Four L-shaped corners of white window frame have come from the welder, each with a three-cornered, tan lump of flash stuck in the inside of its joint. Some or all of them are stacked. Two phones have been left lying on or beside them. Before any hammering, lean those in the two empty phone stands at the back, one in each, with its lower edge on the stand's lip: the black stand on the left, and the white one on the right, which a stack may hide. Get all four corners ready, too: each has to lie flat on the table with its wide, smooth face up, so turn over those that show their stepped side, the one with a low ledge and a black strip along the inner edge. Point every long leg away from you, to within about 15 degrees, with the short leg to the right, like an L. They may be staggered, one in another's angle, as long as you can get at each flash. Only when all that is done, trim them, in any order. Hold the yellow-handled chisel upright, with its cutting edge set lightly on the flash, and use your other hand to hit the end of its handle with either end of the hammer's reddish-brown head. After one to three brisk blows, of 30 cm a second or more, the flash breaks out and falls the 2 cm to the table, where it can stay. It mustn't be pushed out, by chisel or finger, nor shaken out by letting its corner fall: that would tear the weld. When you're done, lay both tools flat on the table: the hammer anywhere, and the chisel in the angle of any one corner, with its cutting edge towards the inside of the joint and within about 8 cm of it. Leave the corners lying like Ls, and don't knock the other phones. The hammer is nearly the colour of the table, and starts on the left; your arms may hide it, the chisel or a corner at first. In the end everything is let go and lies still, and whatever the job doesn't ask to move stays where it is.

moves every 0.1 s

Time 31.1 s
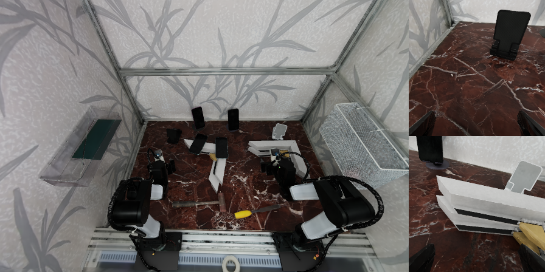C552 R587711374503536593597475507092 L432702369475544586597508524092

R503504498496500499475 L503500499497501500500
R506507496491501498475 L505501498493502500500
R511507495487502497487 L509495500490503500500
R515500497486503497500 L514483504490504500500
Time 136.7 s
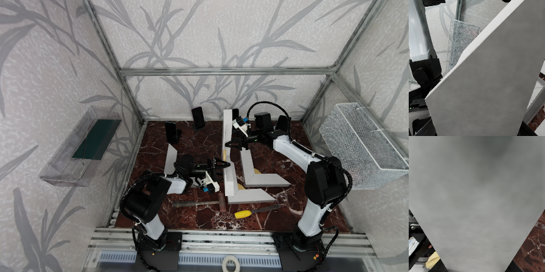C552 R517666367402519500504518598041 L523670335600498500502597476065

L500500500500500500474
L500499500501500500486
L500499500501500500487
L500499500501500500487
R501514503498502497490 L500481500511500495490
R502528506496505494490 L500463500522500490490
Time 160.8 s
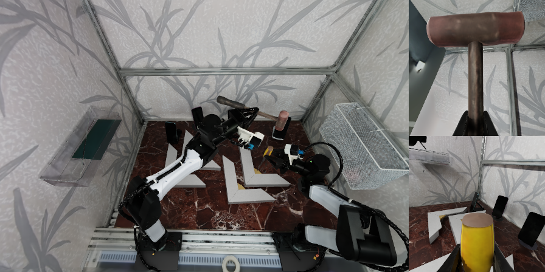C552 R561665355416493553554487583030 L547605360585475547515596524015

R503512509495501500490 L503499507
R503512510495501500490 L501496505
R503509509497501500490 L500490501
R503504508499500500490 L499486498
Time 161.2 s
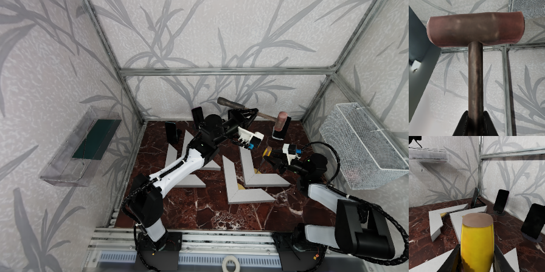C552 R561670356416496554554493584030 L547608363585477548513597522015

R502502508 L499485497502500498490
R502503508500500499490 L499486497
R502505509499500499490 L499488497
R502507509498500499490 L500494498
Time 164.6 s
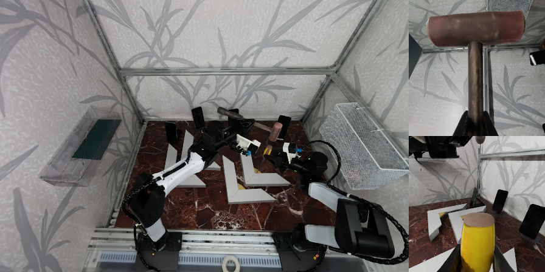C552 R562668357416496554554491584030 L548623364586489550505599513015

R500493506 L501505502
R500499509500499500490 L501505502
R500503510 L501505501
R500505509 L501504501
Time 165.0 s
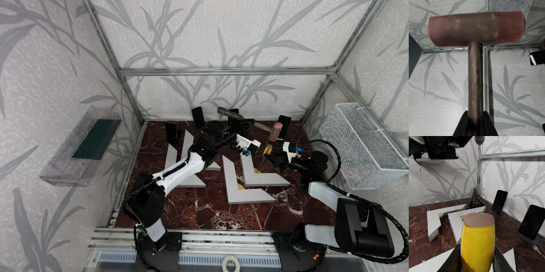C552 R562669358416497554554492584030 L548623364586489550505599513015

R500502506 L501504502
R500498505 L500504502
R500498504 L501504501
R500499504 L501504501
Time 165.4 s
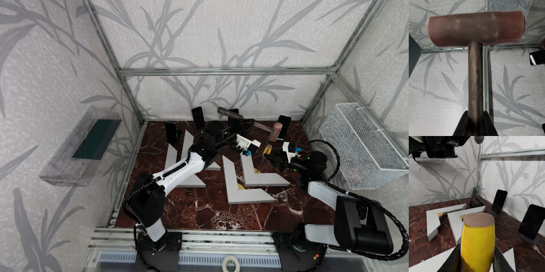C552 R562669359416496554554491584030 L548623364586489550505599513015

R500499505 L501503501
R500500505 L500502501
R500500505
R500498504
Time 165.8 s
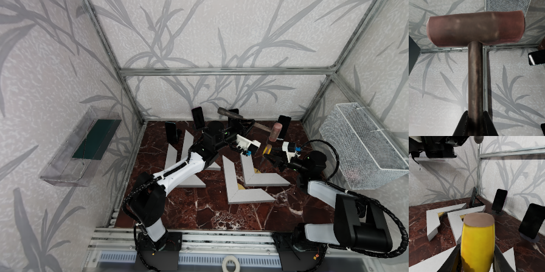C552 R562670359416497554554492584030 L548624364586490550505599512015

R500496502
R499497501
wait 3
R500501502 L501500504
R500503503499500500490 L503500509
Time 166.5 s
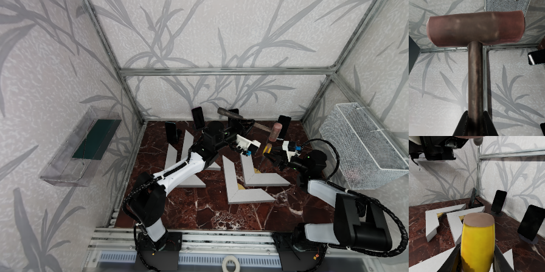C552 R562669360416496554554491584030 L548624364586490550504599512015

R501505504 L504500511
R500506504498500500490 L506497511501500499490
R500506504 L503488508503500498490
R501506504498500500490 L500478504504500497490
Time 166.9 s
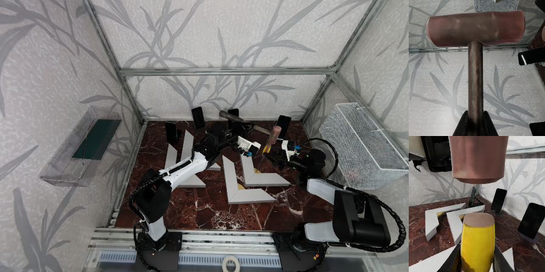C552 R562670361416497554554493584030 L551632367586495551501600508015

R500506504 L498473502505500496490
R500507503497500500490 L498472501505500496490
R501508503497501500490 L498474501505500496490
R501509502497501500490 L498475501505500496490
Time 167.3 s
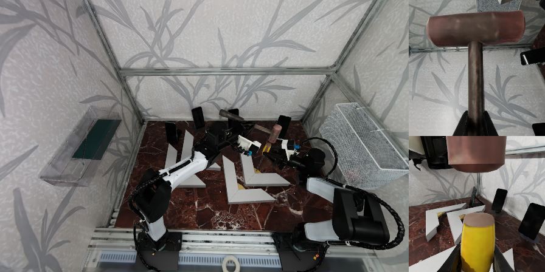C552 R562670362415497553553493585030 L551629367586493551502600509015

R501509502497501500490 L503551507492500507490
R501508502497501500490 L509631512479500519490
R501509502497501500490 L504562505490500509490
R501508502497501500490 L497472494503501498490
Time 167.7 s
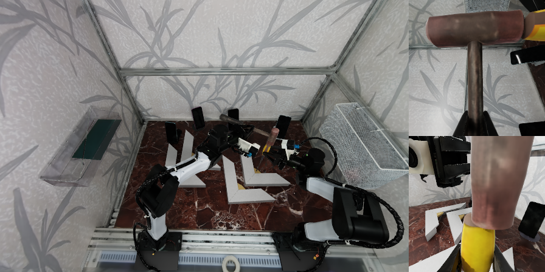C552 R562671362415497553553494584030 L552640371585498552500600504015

R500500496500501500490 L491438487509501495490
R499493491503501499490 L492442486509501495490
R499493491503501499490 L491455486508501495490
R499495492 L493473488505501498490
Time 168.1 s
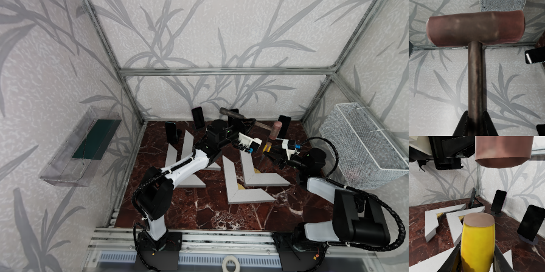C552 R562669361415496553553491584030 L551628370585491552504599510015

R499500494 L496485491503501500490
R499504495 L496487491503501500490
R499504495 L497488491
R500504495 L497488492
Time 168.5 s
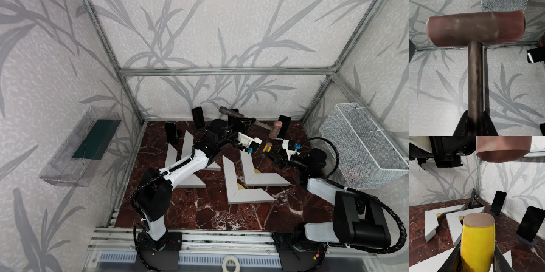C552 R562669361416496553554491584030 L550626369585490552504599512015

R500503496 L498493494
R500501498 L500499498
L502506500
L502509502
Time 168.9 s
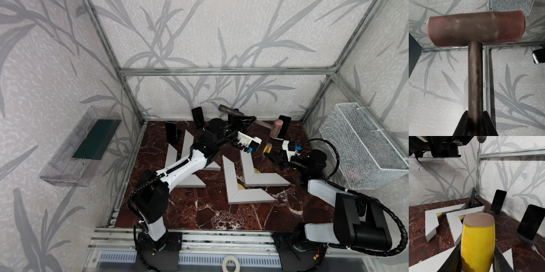C552 R562669360416497554554491584030 L549623367585488551505599514015

L502508502
L501508502
L501508502
L501508503
L502507502
L502507502
L501507502
L501507502
R500501502 L501506503
R500502503 L501506503
R500504504499500500490 L501506504
R501506505498500501490 L502505503
R501508507497500501490 L502505502
R501510509496500501490 L502504502
R501508508497500501490 L502503502
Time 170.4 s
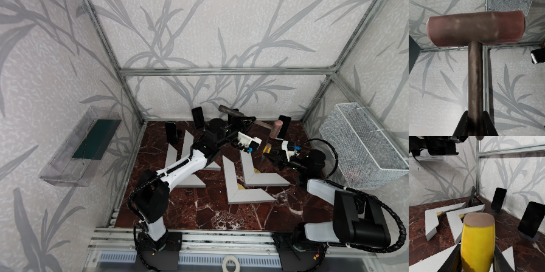C552 R563671361416497554554493584030 L550624367585489551505599513015

R501508508497500501490 L502503502
R501509509496500500490 L501501501
R501510509496500500490
R501510508496500500490 L505568506489500509490
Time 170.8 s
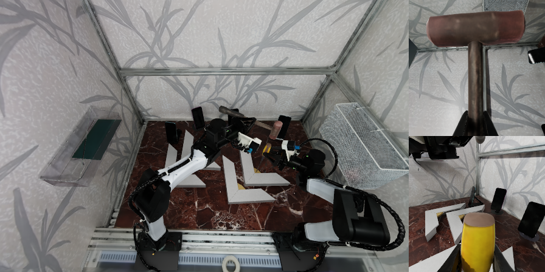C552 R562671361416497554554494584030 L550626368586491551504599512015

R501510508496500500490 L510640512477500520490
R501510508496500500490 L504563505489500509490
R501510507496500500490 L496461495505500495490
R500500500500500500490 L500500500500500500490
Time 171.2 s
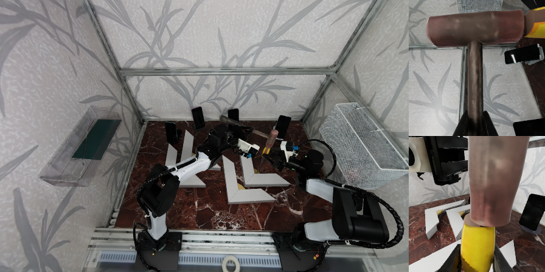C552 R563675361417500555555499583030 L552642371585501552497600502015

R500500500500500500490 L500500500500500500490
L499504499
L499504498
L500504498
L500504498
L499504498
L499504498
L499504498
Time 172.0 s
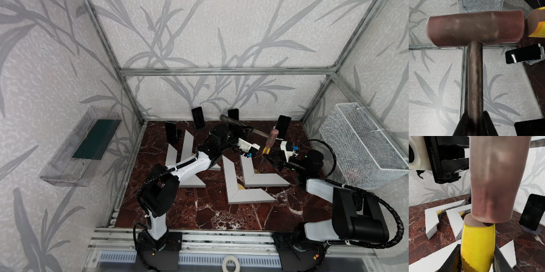C552 R563675361417500555555498583029 L552643371585502552497600502015

hold
L500497499
L500498499
R500493500499500500490 L499488499
R500487500498500500490 L499479500
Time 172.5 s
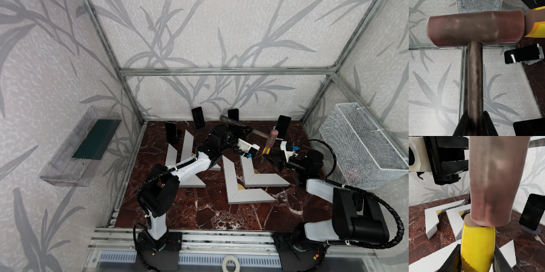C552 R563675361417501556556499583029 L552643371585502552497600502015

R500474500 L497462497
R500461501 L494445493502500499490
R493449495504499500490 L479441478505501497490
R486444487507500500490 L464443462507501495490
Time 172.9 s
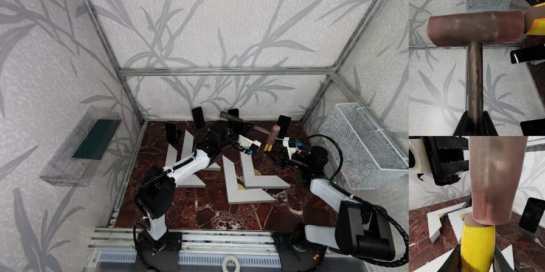C552 R562666359417501556556499583029 L550634369585500552499600503015

R473458474509502501490 L449451446509502495490
R465474466509504502490 L443460440510502495490
R462489462508506503490 L447469443510503495490
R462498461507506504490 L453473448511503495490
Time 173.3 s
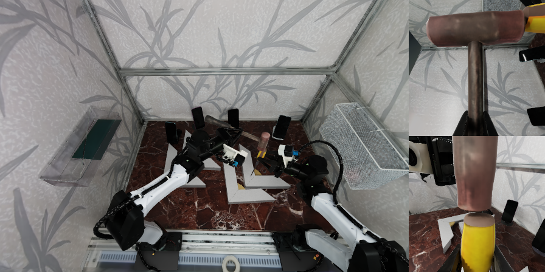C552 R548657344415494552552490585029 L533624351586492551504599509015

R467501466506505503490 L463478460511502495490
R471502471505504503490 L469483468510501495490
R485510487504505502490 L481494482508500496490
R494519499503506501490 L490505492506500497490
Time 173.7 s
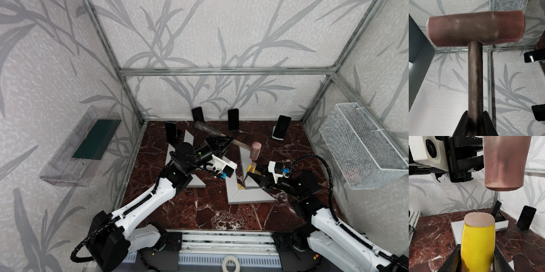C552 R537660332413491548549488586029 L524623341586485548508598516015

R502520508503507501490 L496505499504500498490
R502512508505506501490 L497500501503499499490
R501496505507504502490 L498492501504499499490
R501486503509502503490 L498490501504499498490
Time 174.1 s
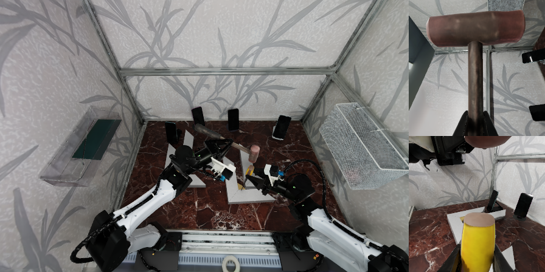C552 R538669333415495553553490584029 L524626341587485548508598516015

R501484502509502503490 L498491501504499499490
R500486502508501503490 L498492502503499499490
R500488502506501502490 L498493501503499499490
R500489502506501502490 L499493501
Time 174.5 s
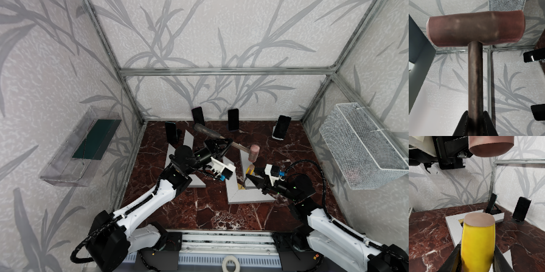C552 R538667334415492553553488584029 L523625341586485548508598517015

R500491501505501502490 L499493501
R500492501504501502490 L499494501
R500495500 L500494500
L500495500
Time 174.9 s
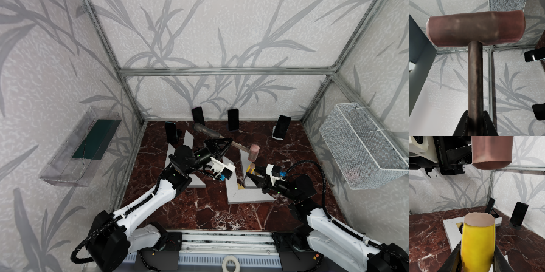C552 R538665334416489553554486583029 L523625341586484548508598518015

L500495500
L500495500
L500495500
L500495500
L500495500
L500495500
L500495500
L500496500
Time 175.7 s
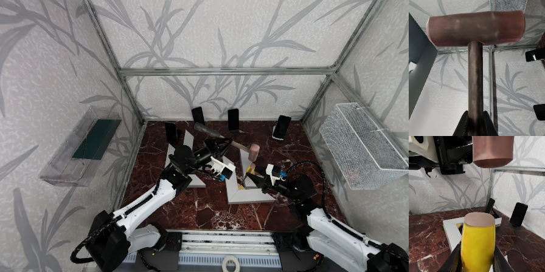C552 R538664334416488553554485583029 L523624341586483548509598519015

L500497500
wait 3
R500506504498500499490 L501499502
R501511507496501498490 L502499503
R500514509495501497490 L503500504
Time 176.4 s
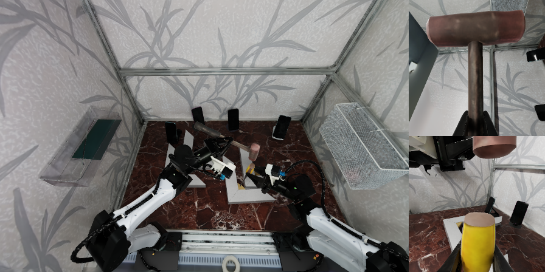C552 R538666335416490553554487583029 L523624341586483548509598519015

R498513509495501497490 L504501505
R499510508495500498490 L503501504
R499507508496501498490 L502501504499500500490
R499503506 L501500502
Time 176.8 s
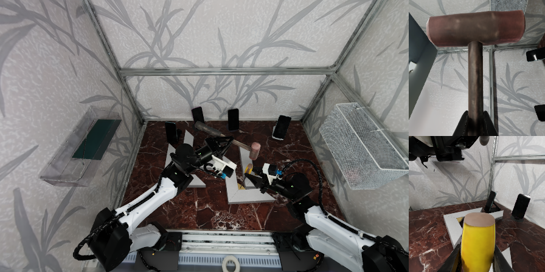C552 R537670336416494554554489583029 L524624342586483548509598519015

R500499505
R500498505
R500498505 L501502501
R500498505
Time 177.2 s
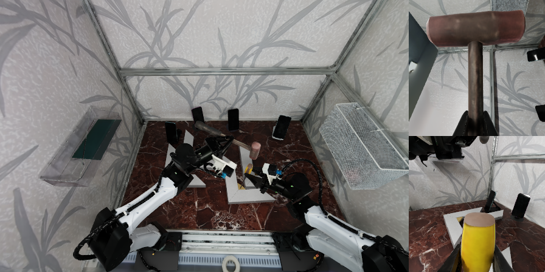C552 R537670336416495554554489583029 L524624343586483548509598519015

R500498505
R500498505
R500498504
R500498503
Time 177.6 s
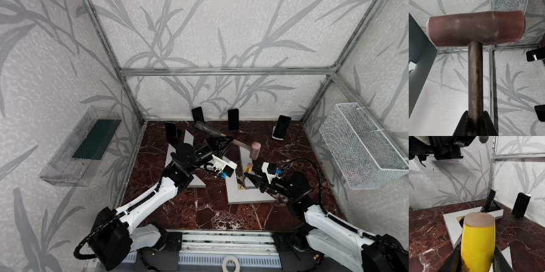C552 R537670337416496554554490583029 L524624343586483548509598519015

R501498502
R501499501
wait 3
R500499502 L499499500
R500500504 L498499500
